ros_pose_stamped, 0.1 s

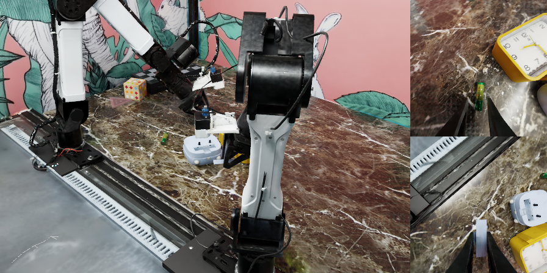R 152 -109 88, -25 36 -90, 67 74 11, 20. L 351 137 38, 42 -51 -75, -77 -64 0, 30. Camera -406 -567 579, 62 59 -51, 69 -73 0
right_pose: {position: {x: 0.1523, y: -0.1092, z: 0.0876}, orientation: {x: -0.340, y: -0.914, z: -0.126, w: 0.184}}
right_gripper: {position: 0.0196}
left_pose: {position: {x: 0.3511, y: 0.1371, z: 0.0384}, orientation: {x: 0.848, y: -0.395, z: 0.318, w: 0.151}}
left_gripper: {position: 0.0302}

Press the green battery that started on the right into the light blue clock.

right_gripper: {position: 0.0177}
left_pose: {position: {x: 0.3482, y: 0.1376, z: 0.0378}, orientation: {x: 0.826, y: -0.442, z: 0.305, w: 0.169}}
left_gripper: {position: 0.0310}
